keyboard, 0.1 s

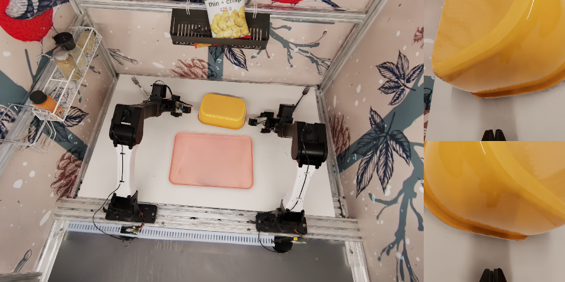R 226 958 626, -62 54 57, 12 -65 75, 0. L -98 946 692, 80 49 34, -12 69 -72, 0. Camera 983, 1 89 46, 100 -2 0

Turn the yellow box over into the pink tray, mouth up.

R> w1
